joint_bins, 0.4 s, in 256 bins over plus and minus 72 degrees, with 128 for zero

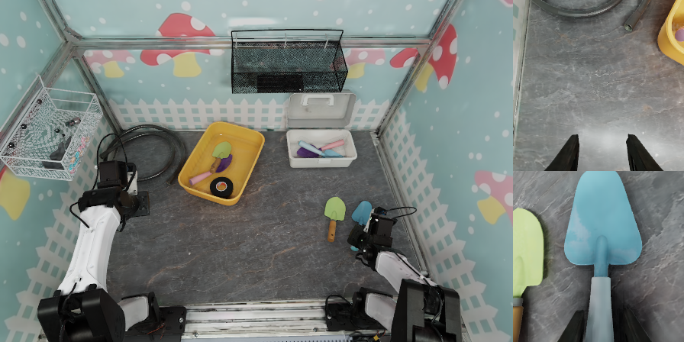R joints -12 66 15 -2 -1 16, 253 -361 20, 59 -12 -80, -42 -89 -18, 35. L joints 9 71 61 -54 -1 2, 288 353 170, 41 8 -91, 14 -99 -2, 43. Camera -118 27 940, 57 -4 -82, -2 -100 3

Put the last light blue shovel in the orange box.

128 123 129 125 128 128 0 128 128 128 128 128 128 120
